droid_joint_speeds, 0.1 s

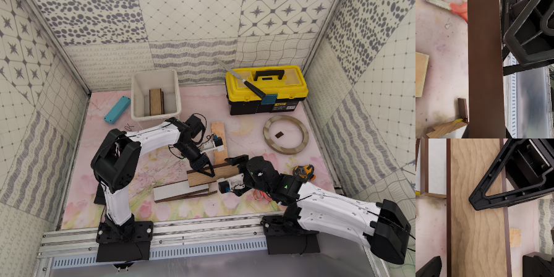R joints 54 47 21 -10 3 -62, 178 -86 131, 53 61 -59, 69 10 72, 87. L joints -40 109 74 -53 52 26, 182 -17 114, -50 -63 -60, -70 -12 70, 22. Camera -158 9 920, 52 -2 -85, -4 -100 0

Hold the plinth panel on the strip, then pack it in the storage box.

[-0.25, -0.42, 0.12, -0.43, -0.16, -0.01, 0.05, 0.00, 0.00, 0.00, 0.00, 0.00, 0.00, 1.00]
